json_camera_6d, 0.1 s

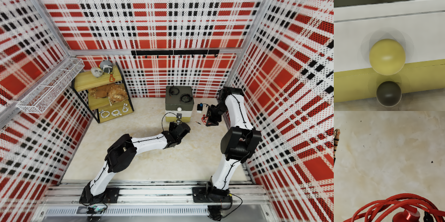R 260 59 736, -29 56 78, 26 -73 63, 67. L 78 88 820, 14 -40 90, 99 13 -10, 55. Camera 794, -1 -64 -77
{"right": {"position": [0.260, 0.059, 0.736], "rotation": [-0.921, -0.384, -0.065, 0.262, -0.735, 0.625], "gripper": 0.067}, "left": {"position": [0.078, 0.088, 0.820], "rotation": [0.081, -0.906, -0.415, 0.986, 0.133, -0.098], "gripper": 0.055}}

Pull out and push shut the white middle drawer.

{"right": {"position": [0.260, 0.059, 0.736], "rotation": [-0.921, -0.384, -0.065, 0.262, -0.735, 0.625], "gripper": 0.027}, "left": {"position": [0.082, 0.069, 0.837], "rotation": [0.082, -0.906, -0.415, 0.986, 0.134, -0.097], "gripper": 0.056}}
